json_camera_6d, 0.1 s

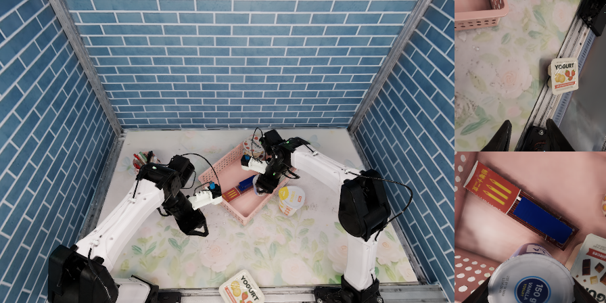R 134 117 915, -25 52 82, 40 -71 58, 71. L -74 224 712, 47 69 55, 45 35 -82, 39. Camera 874, 1 -64 -77
{"right": {"position": [0.134, 0.117, 0.915], "rotation": [-0.882, -0.470, 0.028, 0.399, -0.713, 0.577], "gripper": 0.071}, "left": {"position": [-0.074, 0.224, 0.712], "rotation": [0.761, -0.631, 0.147, 0.448, 0.348, -0.824], "gripper": 0.039}}

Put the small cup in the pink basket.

{"right": {"position": [0.136, 0.132, 0.933], "rotation": [-0.883, -0.468, 0.049, 0.405, -0.704, 0.583], "gripper": 0.059}, "left": {"position": [-0.074, 0.224, 0.712], "rotation": [0.762, -0.631, 0.145, 0.447, 0.349, -0.824], "gripper": 0.039}}
